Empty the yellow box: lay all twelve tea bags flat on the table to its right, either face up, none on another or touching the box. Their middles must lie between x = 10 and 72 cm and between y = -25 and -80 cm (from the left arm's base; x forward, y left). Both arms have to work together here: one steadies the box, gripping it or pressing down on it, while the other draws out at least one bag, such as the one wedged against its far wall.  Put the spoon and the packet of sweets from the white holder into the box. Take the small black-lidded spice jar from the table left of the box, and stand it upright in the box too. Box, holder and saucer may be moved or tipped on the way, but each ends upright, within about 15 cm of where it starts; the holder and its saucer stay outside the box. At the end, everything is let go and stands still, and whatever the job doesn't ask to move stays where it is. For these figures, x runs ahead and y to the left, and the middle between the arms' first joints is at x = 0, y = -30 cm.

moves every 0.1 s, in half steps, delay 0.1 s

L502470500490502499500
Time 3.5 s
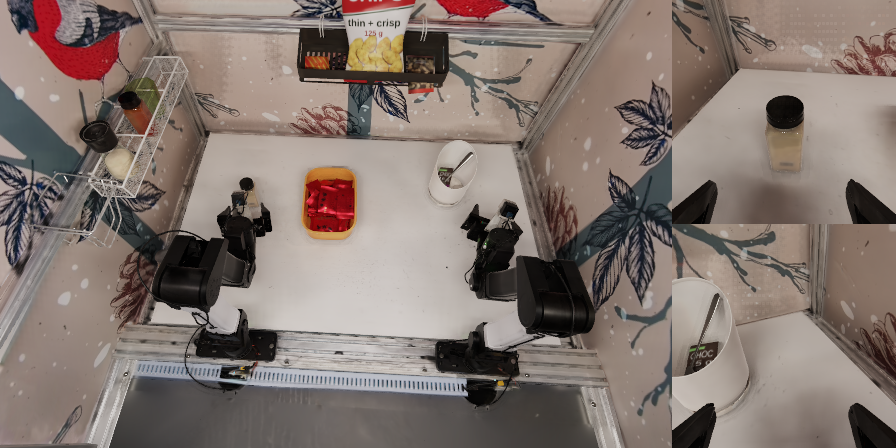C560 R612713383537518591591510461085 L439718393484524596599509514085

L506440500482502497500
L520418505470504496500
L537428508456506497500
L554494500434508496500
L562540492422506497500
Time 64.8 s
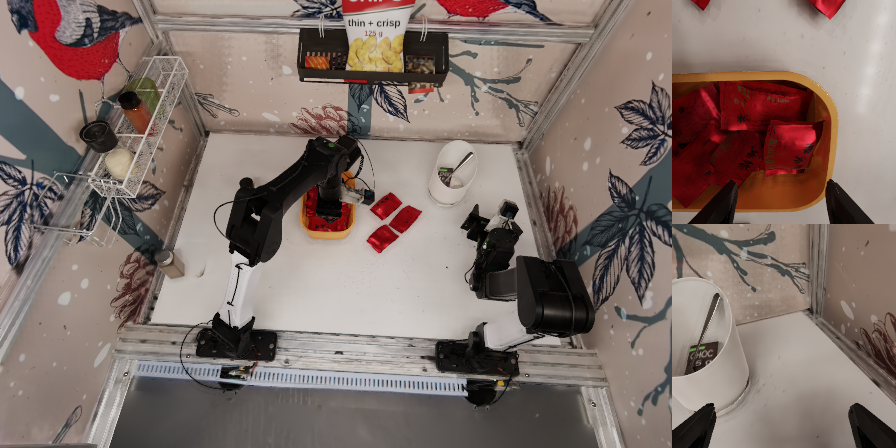C560 R612713383537518591591510461085 L499717386504600504487504401057

L470480496500512502500
L470480496500512502500
L474482496500508500500
L482482493
L487482493
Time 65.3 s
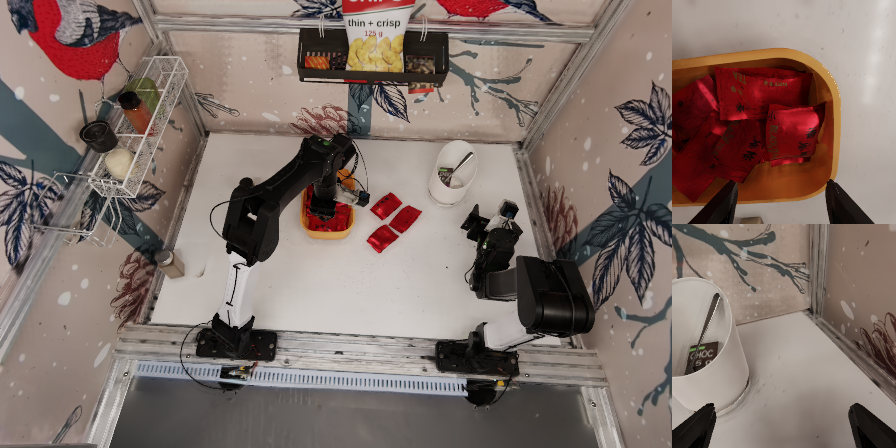C560 R612713383537518591591510461085 L495716386503600504481504402057

L489482493
L491482493
L491482493
L492484495
L494492494
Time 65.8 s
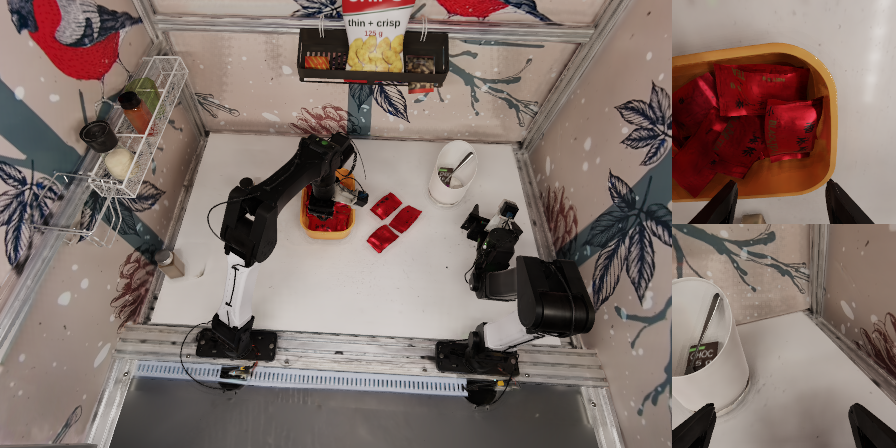C560 R612713383537518591591510461085 L495715386503600504480505402057

L498500496
L500504496
L502504498
L504504500
L504502500
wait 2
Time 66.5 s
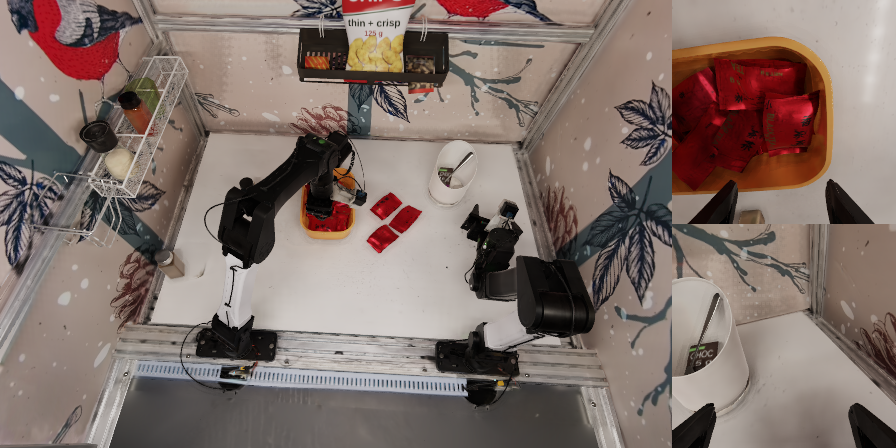C560 R612713383537518591591510461085 L494714386503600504480505402057

hold
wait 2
L498530504
L494558506500498502500
L492574507
L495570514
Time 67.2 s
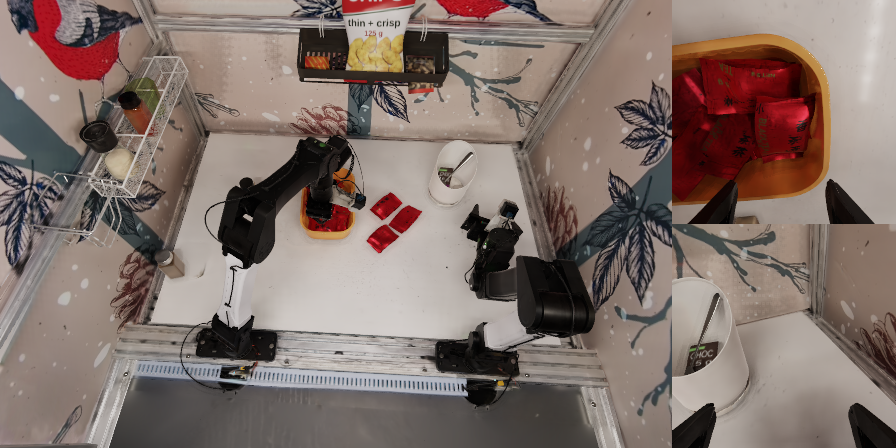C560 R612713383537518591591510461085 L493718384502600502480502402057

L501552518506498498500
L503542514506498498500
L503534508
L502528502
L502526504
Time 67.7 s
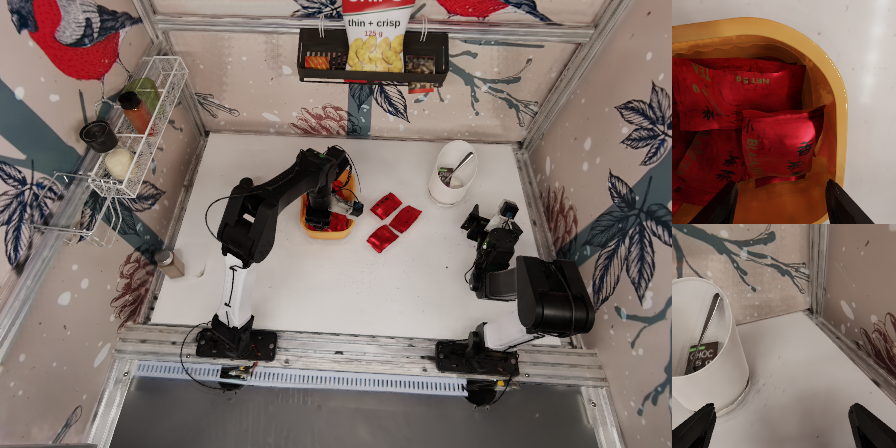C560 R612713383537518591591510461085 L492727384503600502481503402057

L503528508
L505530510
L503534510
L503538510
L501544508
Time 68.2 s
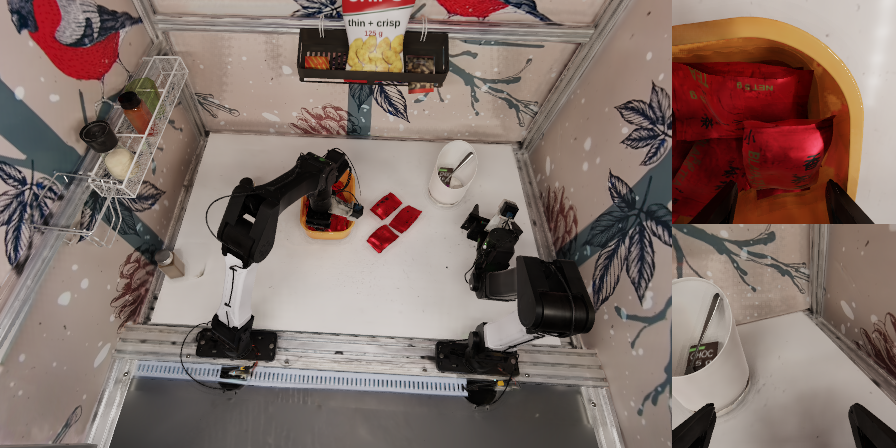C560 R612713383537518591591510461085 L493729385504600504481505402057

L499548508
L499548508
L499538508498500502495
L498530506498500502495
L498524504498500502495
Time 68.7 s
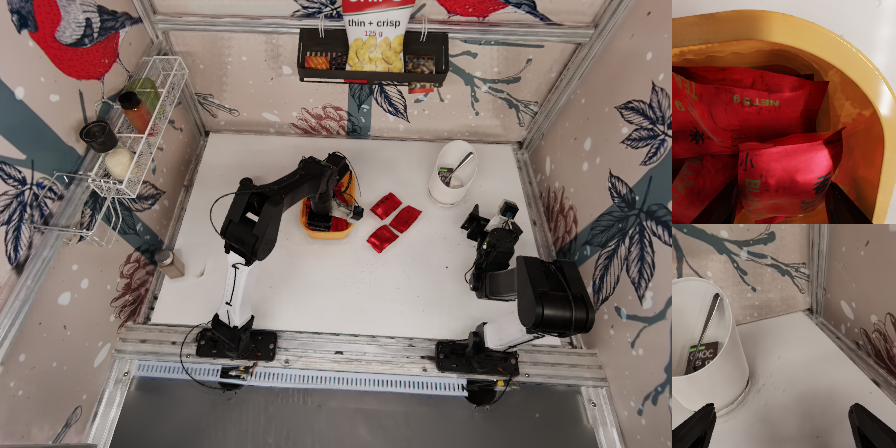C560 R612713383537518591591510461085 L493734386503600504481504402053

L498520504500500502495
L498520502498500502495
L496520502498500502495
L496518502498500502495
L496514502500500500495
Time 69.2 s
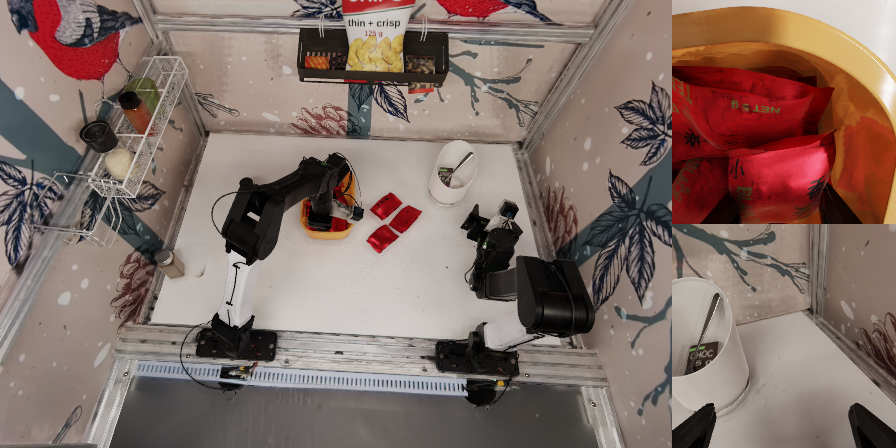C560 R612713383537518591591510461085 L493735386503600504481504402046

L498510500500498500495
L498510500500498500495
L498508498498498500495
L498506500500498500495
L498506500500498502495
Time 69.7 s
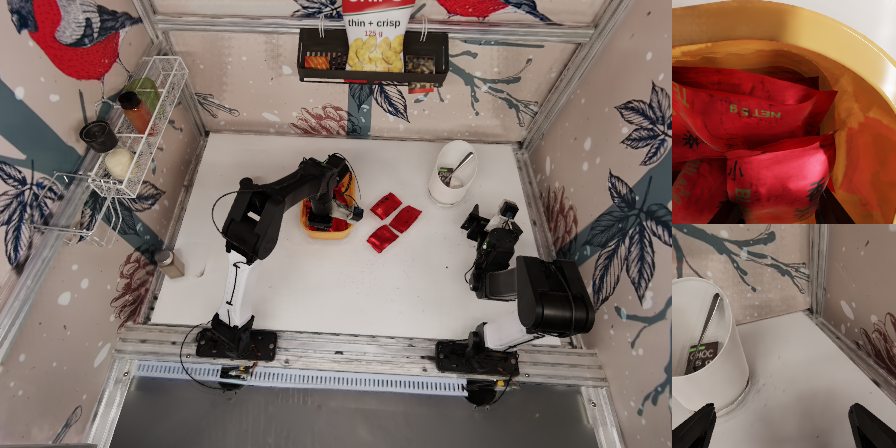C560 R612713383537518591591510461085 L493735387504600504481504402041

L498506500500500502495
L498478498498500502508
L498450496
L496412496496500502500
L498378496494500500500
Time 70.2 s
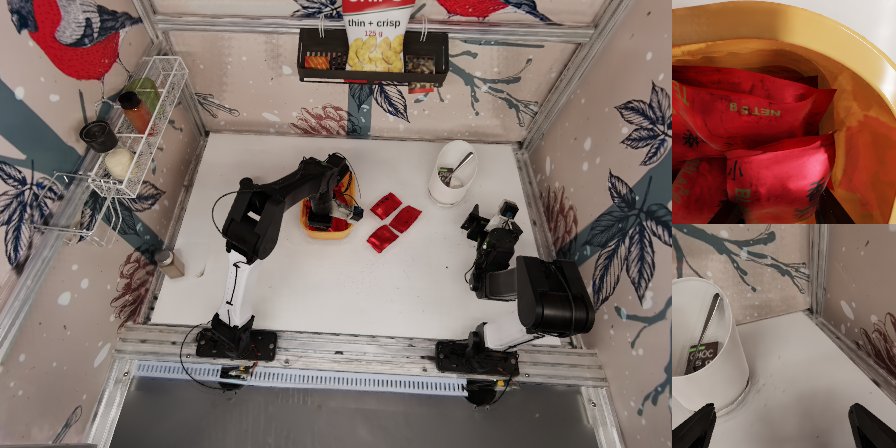C560 R612713383537518591591510461085 L493734387503600503481503402041

L498376494492500501500
L493392482488500503500
L488436471486502505500
L488466467486502505500
L490478471488502503500
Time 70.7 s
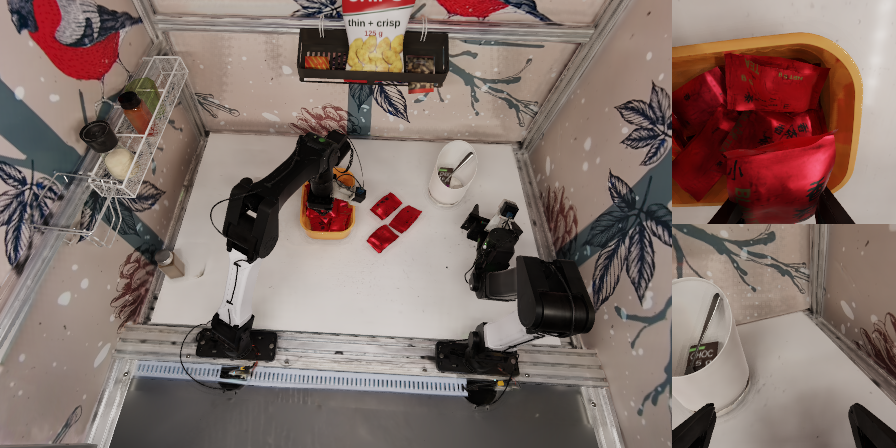C560 R612713383537518591591510461085 L493717389504600503482503402041

L497478480494502500500
L499476486
L501474488
L503476492
L504478496
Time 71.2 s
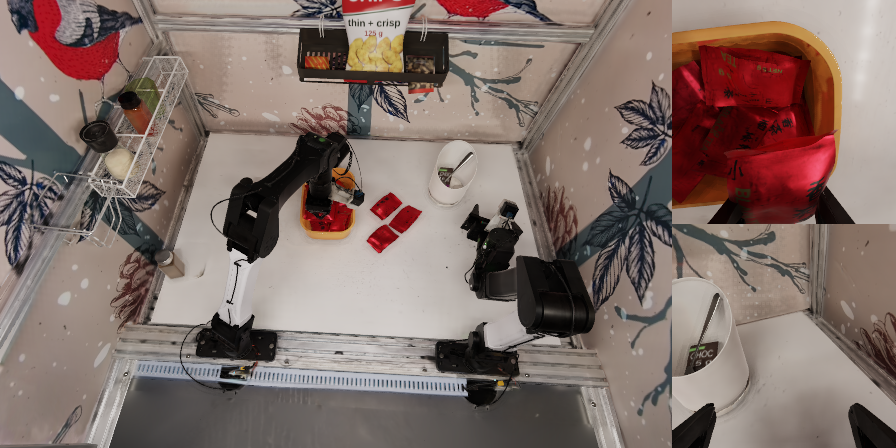C560 R612713383537518591591510461085 L492717387502600498482498402041

L504482498
L504486498
L504486500
L504486502
L502488502
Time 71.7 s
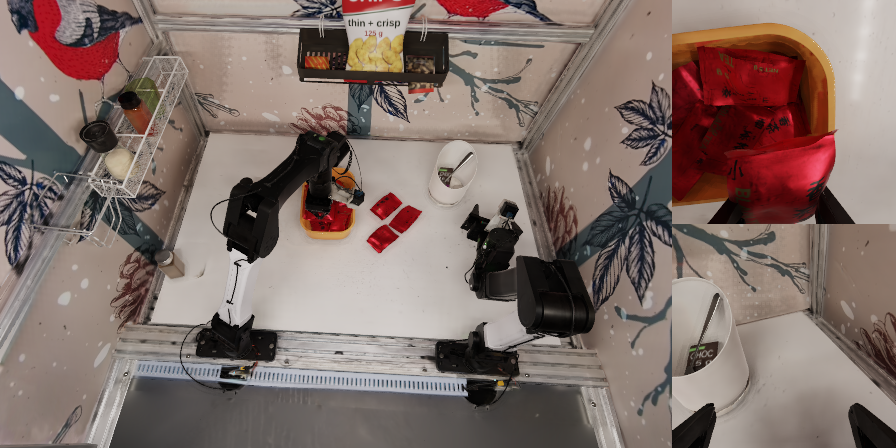C560 R612713383537518591591510461085 L492716386502600497481498402041

L502490502
L500494500
hold
hold
L500504500
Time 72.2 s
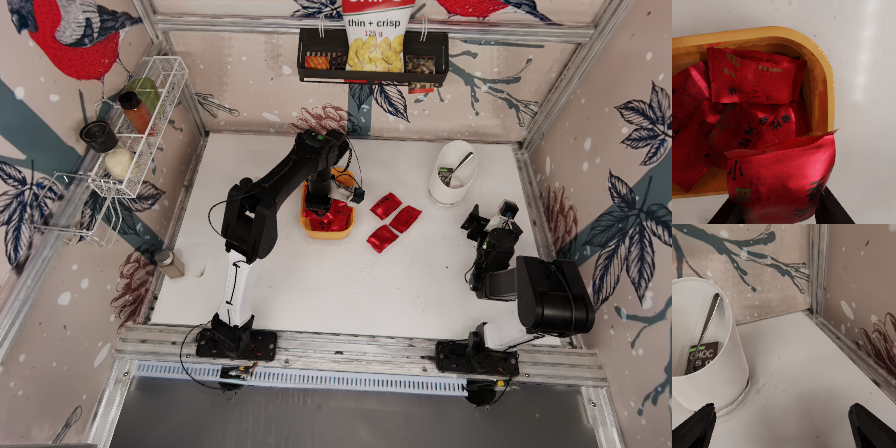C560 R612713383537518591591510461085 L492714386503600499481500402041

L500504500
L500504500
L500504500
L500504500
L500504500
L500504500
hold
R505500486484496501475 L523504482498486500500
R512500471470490502475 L546506465498474500500
R514498463460486503487 L567506449498462500500
R510514463450484503500 L576504441498456500500
R496542470448482505500 L561500454500458498500
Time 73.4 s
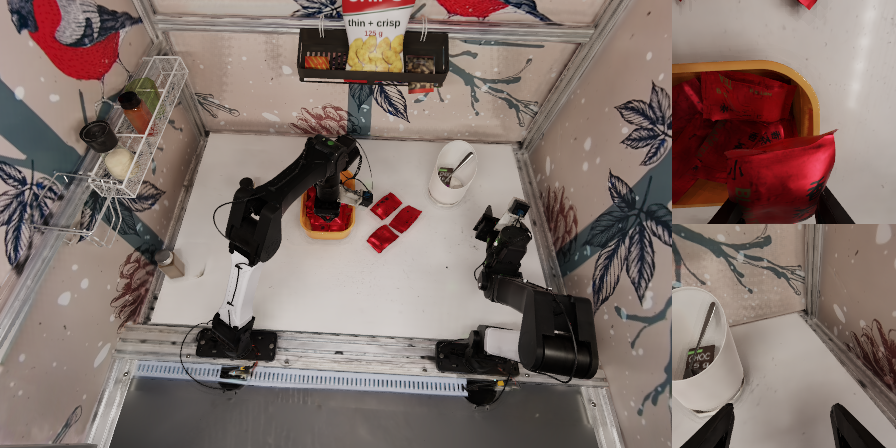C560 R616706378536524590592508462061 L501715380502600499491499400041

R494556464442482506500 L555500458500452498500
R495552458442480506500 L557502458500448498500
R498532464452484505500 L552500464500454498500
R495520462454482505500 L559502460502454498500
R493522458452480505500 L567502455502452498500
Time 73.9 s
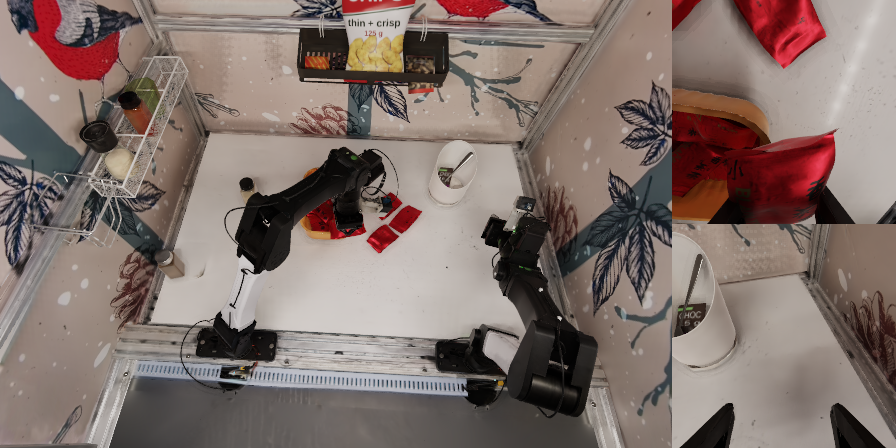C560 R618709373529547584594501467061 L511715372502600499512499401041

R495520460458484505500 L560502466502456498500
R495516458458482505500 L564504466502454498500
R493514454456482507500 L568510465500450500500
R495510460460484507500 L558518468498454502500
R495510458458482507500 L560530462496454504500
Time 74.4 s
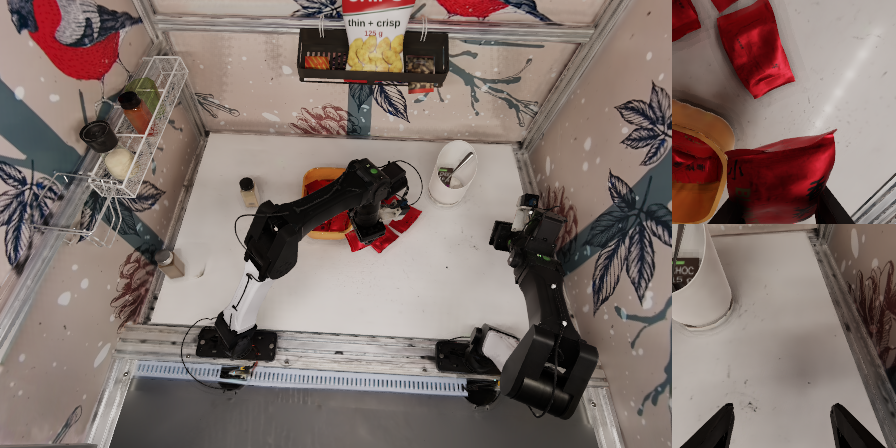C560 R620709367523565572596495474061 L524713363506600502535500406041

R495518452454482507500 L559538458496452506500
R495518454458484507500 L556536466496456504500
R495512454460484507500 L546558471498462506500
R493512452460482509500 L535578478498466506500
R497508454460484509500 L531590486499468508500
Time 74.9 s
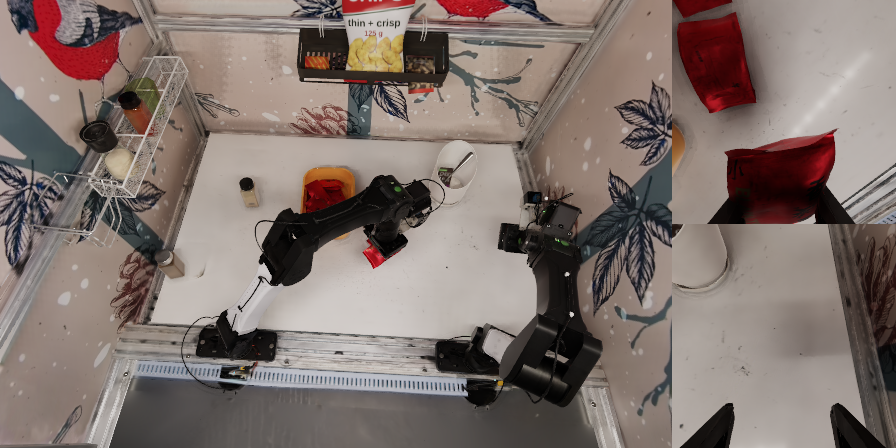C560 R622709362518580558598492482061 L535717355505600502553499415041

R499506452458482509500 L522608493499476508500
R498508446456482509500 L514618499499484508500
R497508448458484509500 L506606504500490506500
R500506440454484509500 L509588507502494504500
R506504433449482509500 L511574509
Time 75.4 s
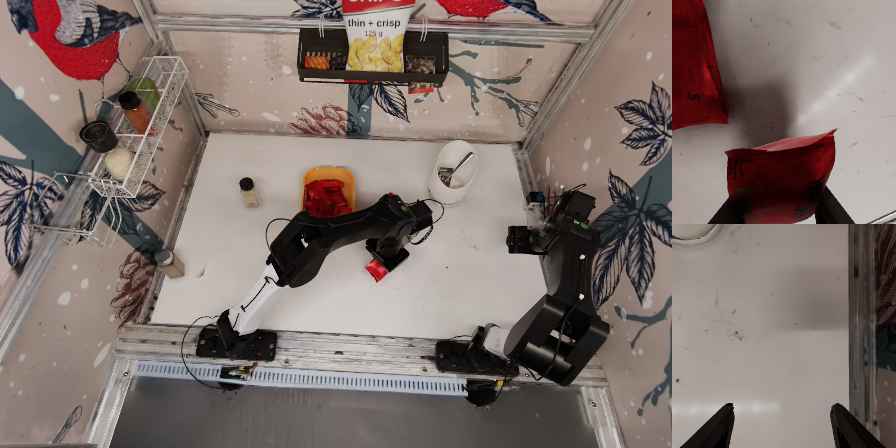C560 R625708355511591539599491492061 L537734352501600500561500421041

R515502427444482508500 L509556509
R515502421440480508500 L504544506
R515502417441480510500 L502536504500496506514
R514500415441480510500 L498532502500496506512
R505500429454484509500 L496532500499496508507
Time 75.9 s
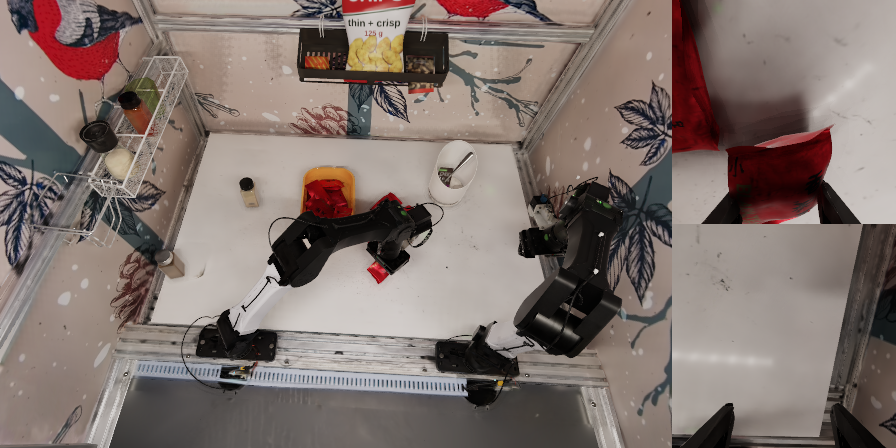C560 R631707348508599515600492502061 L538737353503600502562499421049

R492500444468488508500 L496532500498496506500
R485498459478492507500 L494498500500496506500
R486498469484496507500 L498456502
R488496477488498507500 L498416504504500500500
R489496479490498507500 L497394508504504498500
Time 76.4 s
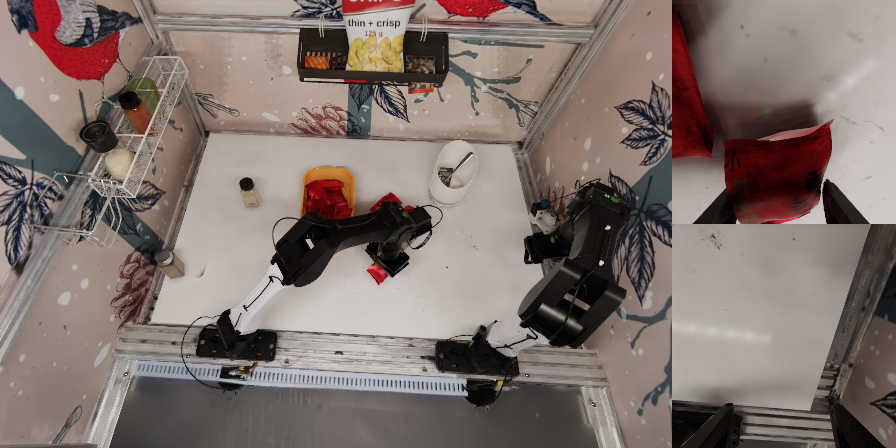C560 R633707343507600503599493508061 L538738353501600501563500422053

R491498483492498507500 L488388507504506498500
R493500486494500504500 L465392520504520500500
R495502492 L450398533506532500500
L448412536506532500500
L441424552510538497500
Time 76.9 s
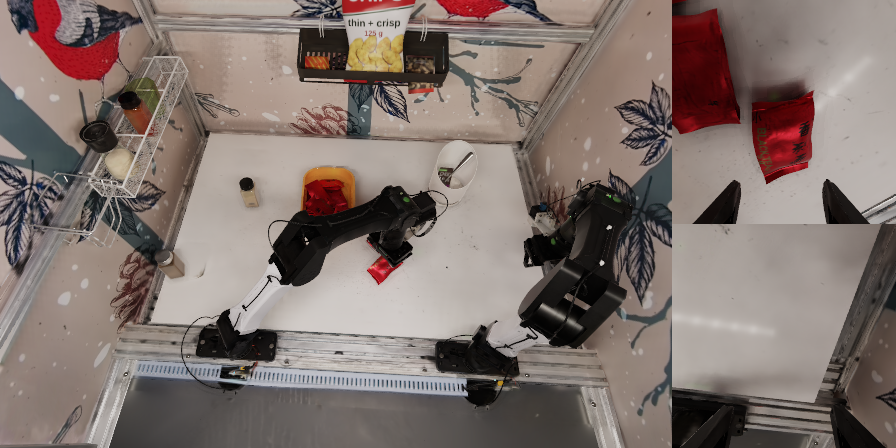C560 R631706341504600499600496509061 L536724356502600501556500417053

L438436558510546497500
L434446563512556497500
L428456563510560499500
L428462563510562499500
L432464565512564499500
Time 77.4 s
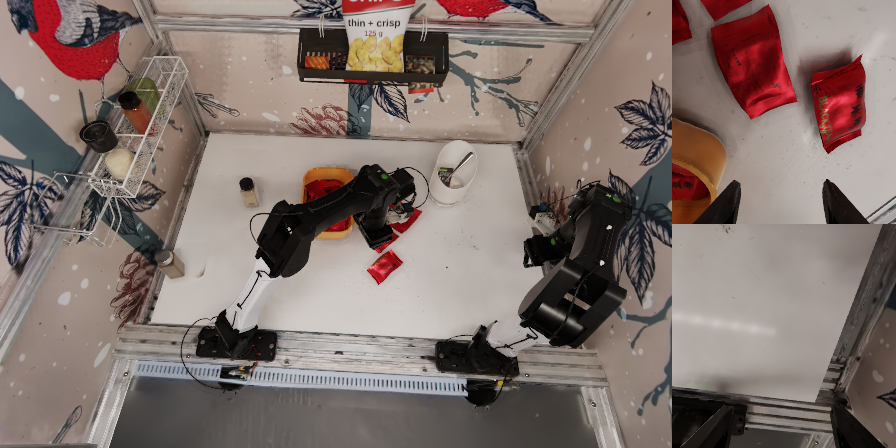C560 R631706341504600499600496509061 L525720366502600502535501406053

L434464564512564497500
L436462566514564495500
L438462566514564495500
L438464566514564495500
L440464566514566495500
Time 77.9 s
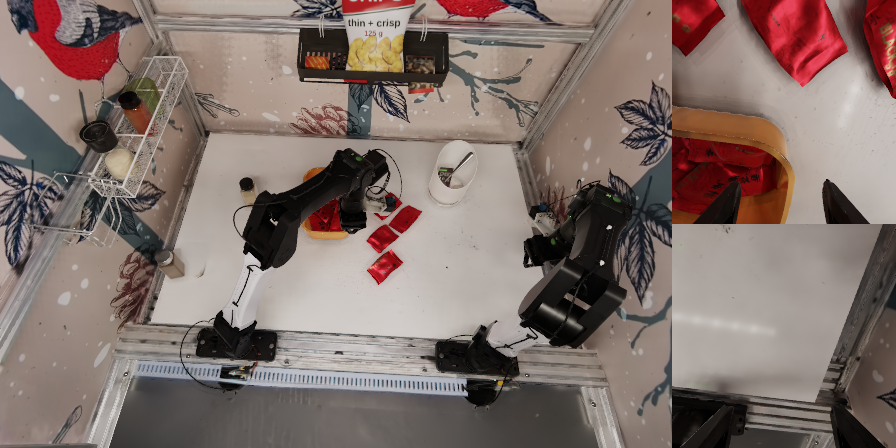C560 R631706341504600499600496509061 L512719379503600503503503400053

L440464564514566495500
L440464564514566495500
L444464560514564495500
L463462543512550495500
L470462538510546493500
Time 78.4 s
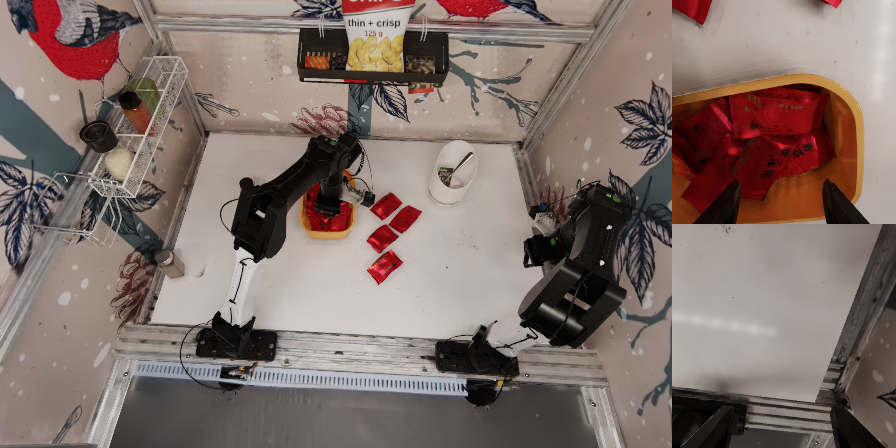C560 R631706341504600499600496509061 L499719391504600505470506405053

L478462536510542493500
L478464536510538493500
L474472530506532496500
L478480524504528496505
L485484519502524496505
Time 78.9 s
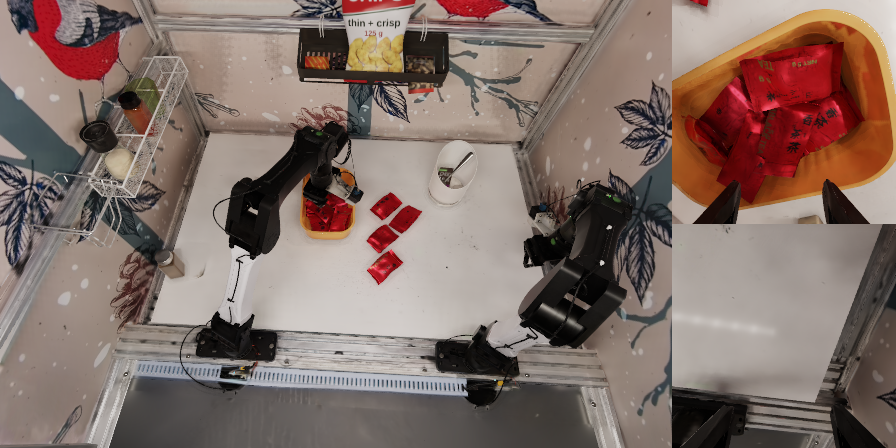C560 R631706341504600499600496509061 L493716398507599508452511413054

L489488515502522496500
L489490515500520496500
L487492513500518496500
L487492515500518496500
L489494511500514496500
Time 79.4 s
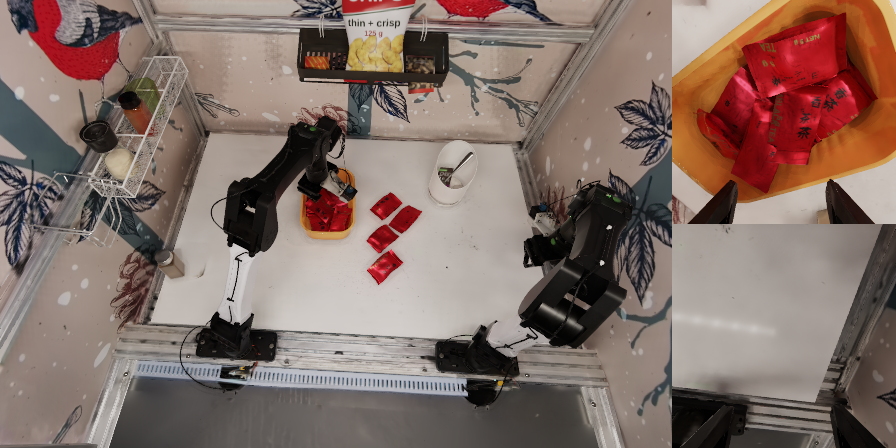C560 R631706341504600499600496509061 L490715401508599509443512419057

L494492506498512496500
L498492502498508496500
L500492500498506496500
L498494498
L498494498
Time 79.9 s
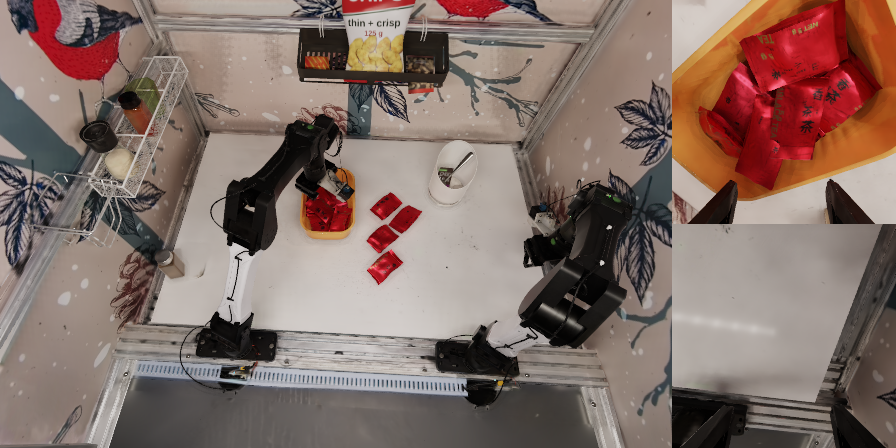C560 R631706341504600499600496509061 L490715402509599509440513421057

L498494500
L498494500
hold
hold
hold
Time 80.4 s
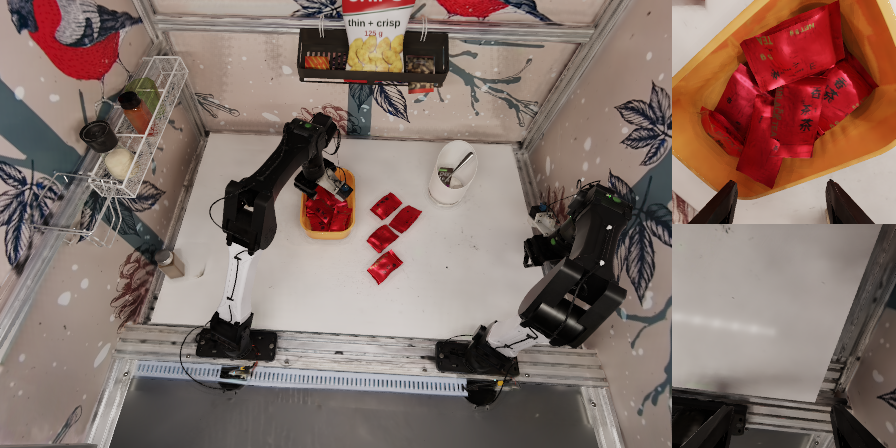C560 R631706341504600499600496509061 L489714402511599508439513422057

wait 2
L500526498502502500500
L500552494504506498500
L499578490504508498500
L502570496512510493500
L511532511519510491500
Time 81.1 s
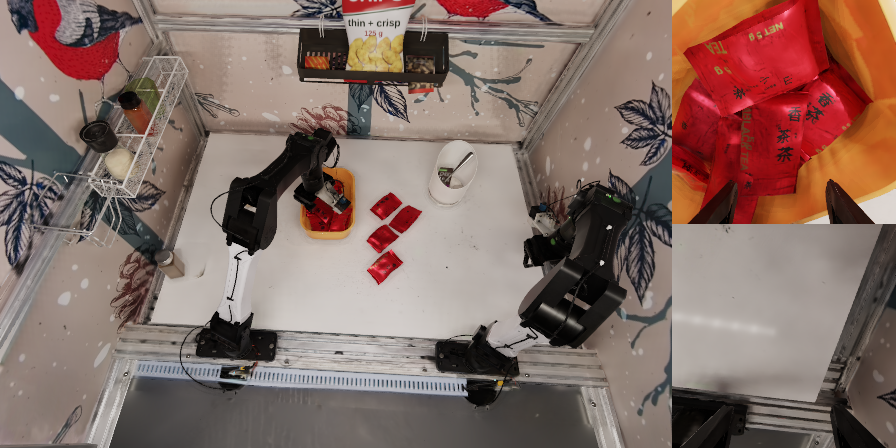C560 R631706341504600499600496509061 L487730397507600500436504423057

L516516525523506488500
L520514531523504488500
L518520525517502491500
L513522517512502495500
L507516510508502497495
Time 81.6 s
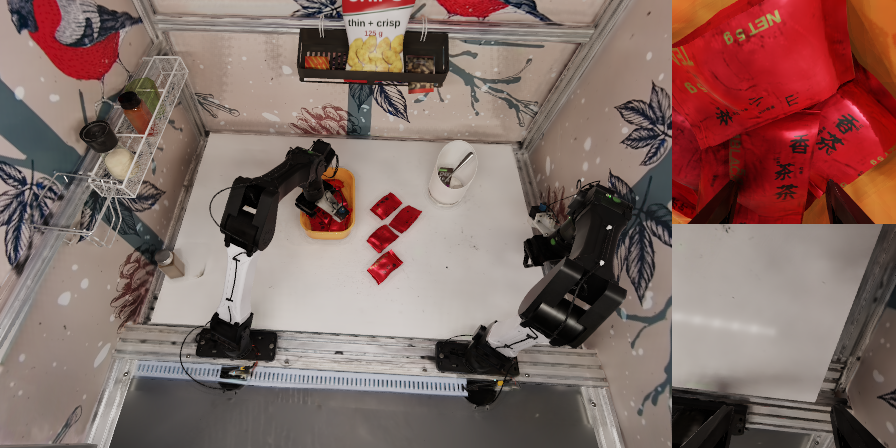C560 R631706341504600499600496509061 L489735400512599507435513425057

L504514504506502500495
L502512500504502500495
L502508500502502500495
L502506498502500500495
L500506496502500502495
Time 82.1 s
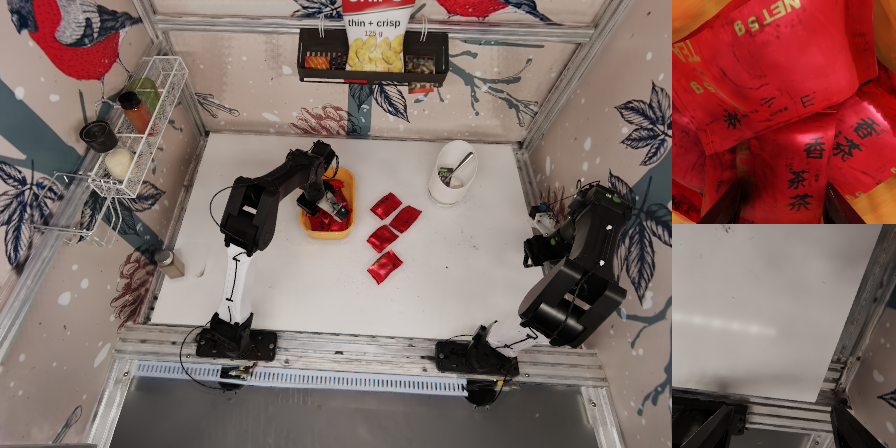C560 R631706341504600499600496509061 L490736401513599510435516426048

L500506496500500502495
L500500496500500502495
L498500498500500502495
L498500498500500502495
L496472494500500502508
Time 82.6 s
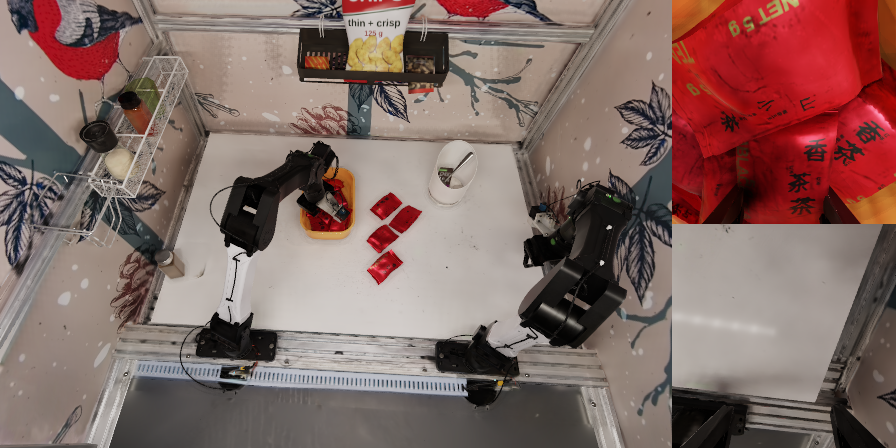C560 R631706341504600499600496509061 L490737401514599510435516426045

L493444492
L496406494496498506500
L500368496493498511500
L504364502495500510500
L501396488491500513500
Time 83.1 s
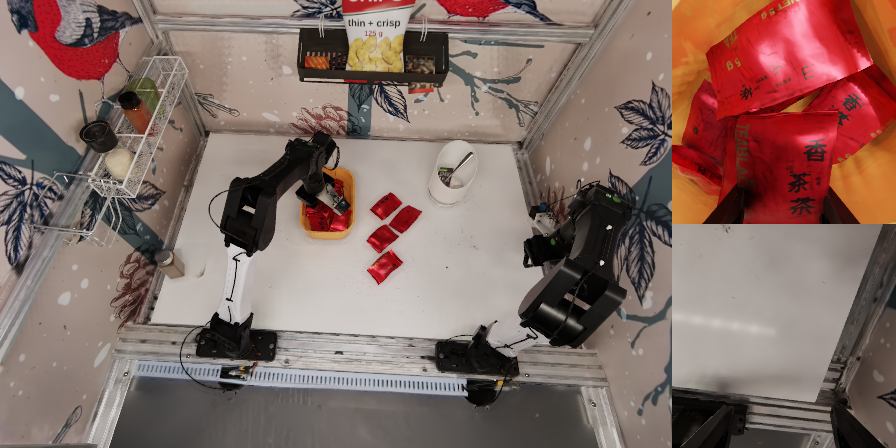C560 R631706341504600499600496509061 L491719405513598513435518426045

L492466466481500515500
L488506463479498513500
L488514473483498509500
L493504486492498505500
L498498494
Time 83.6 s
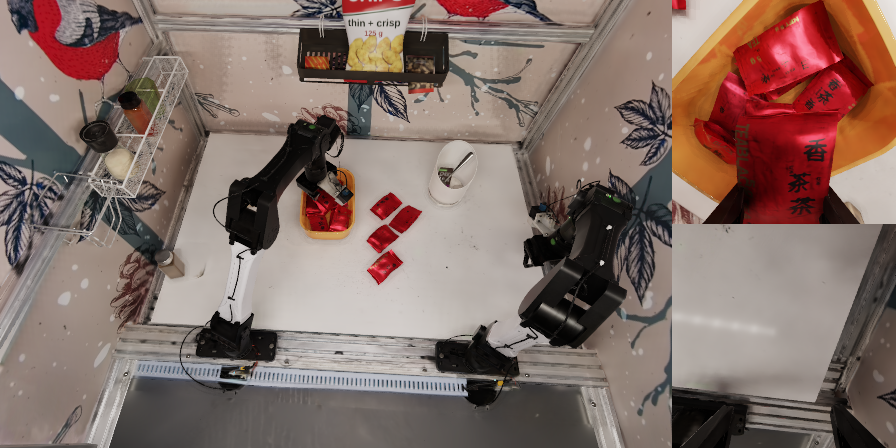C560 R631706341504600499600496509061 L490716401507600505433508426045

hold
hold
hold
hold
hold
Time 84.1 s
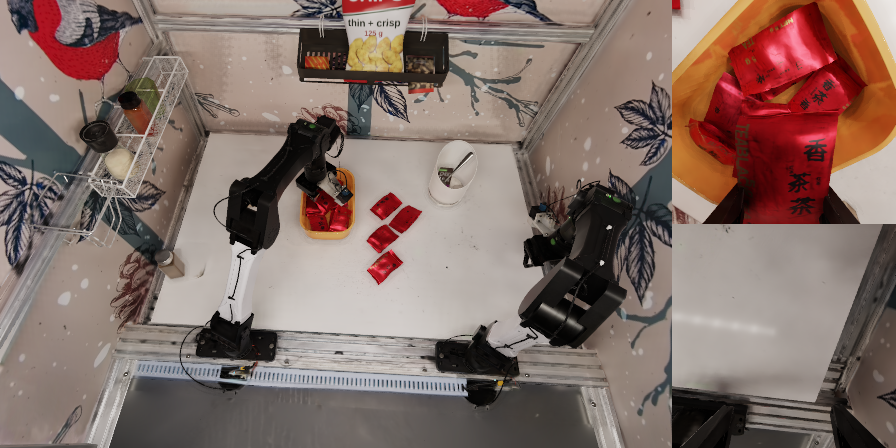C560 R631706341504600499600496509061 L489715401506600504434508425045

hold
L523502478498488498500
L545502457496476496500
L541502459496478496500
L547496451498474494500
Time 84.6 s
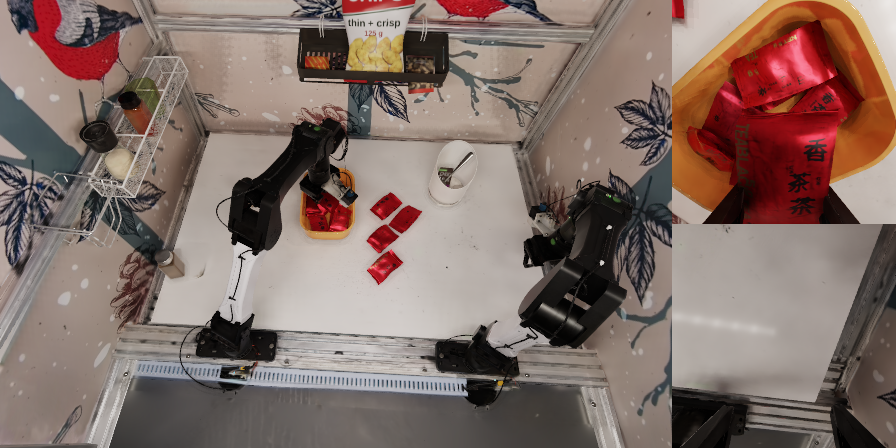C560 R631706341504600499600496509061 L495717396505600502438505421045

L547486451499466490500
L549482449501464488500
L557472446503460486500
L566468441503460484500
L564470444503460484500
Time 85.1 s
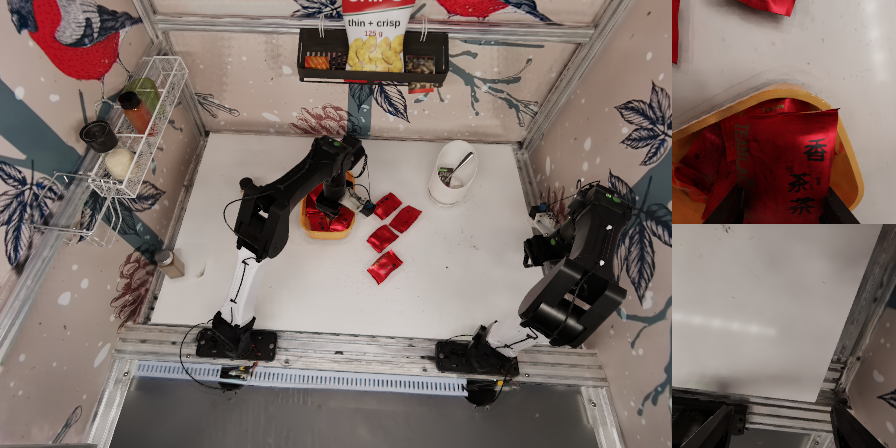C560 R631706341504600499600496509061 L503719386505600500452502412045

L562474442501458482500
L562476440499456482500
L561474446499458482500
L564472444501458482500
L564474442499456482500
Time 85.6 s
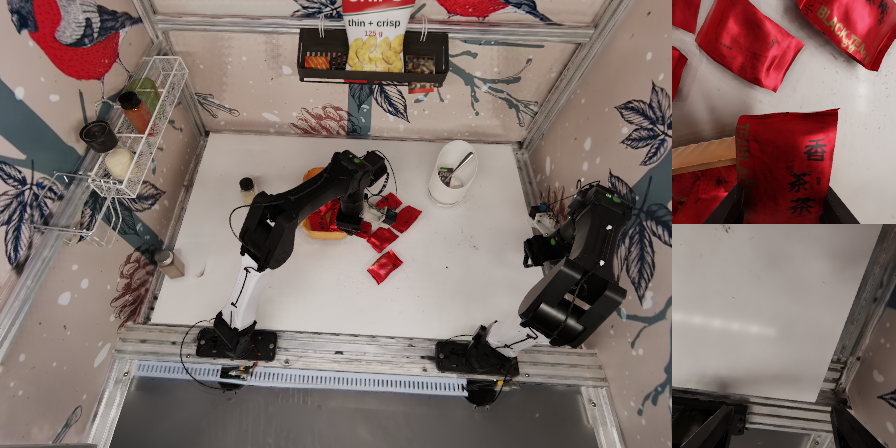C560 R631706341504600499600496509061 L516719373508600499475502403045

L560474444499458482500
L562474444499458482500
L564474442499456482500
L561474446499458482500
L562472444499458482500
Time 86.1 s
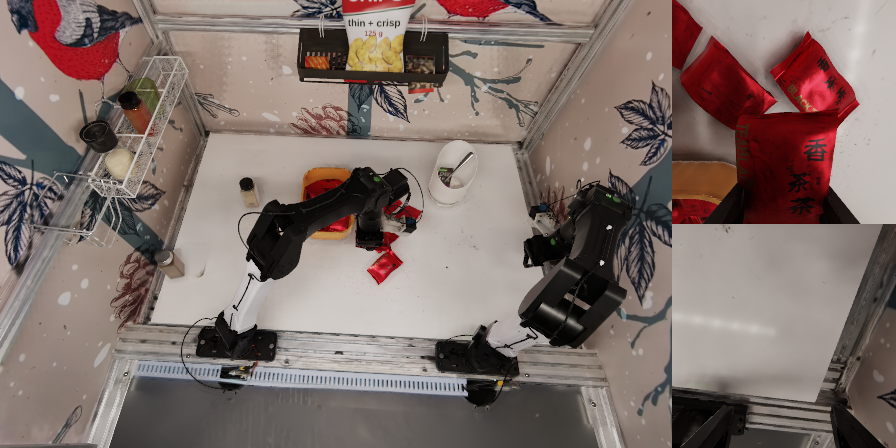C560 R631706341504600499600496509061 L528719361511599500497500400045

L564472444499456482500
L561474448499458482500
L565474448499458482500
L569476447499456480500
L567476453499458480500
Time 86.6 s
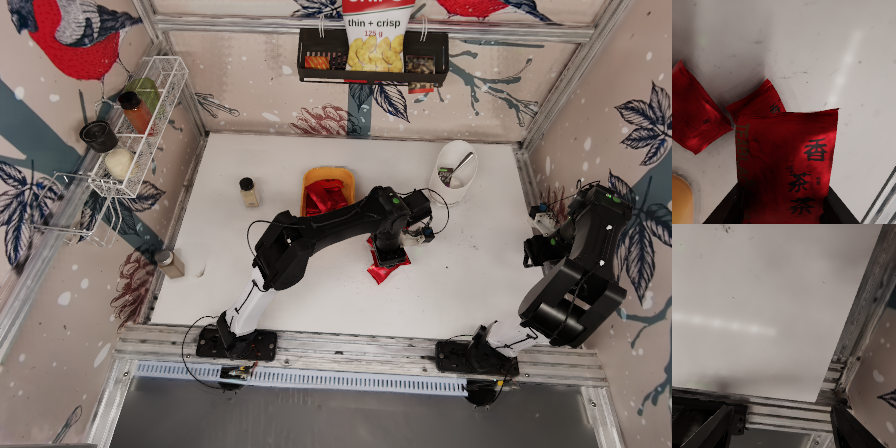C560 R631706341504600499600496509061 L538719349514599501518499402045

L573478453499458482500
L575482453499456482500
L571490457497458484500
L567506453497458490500
L567512453495456492500
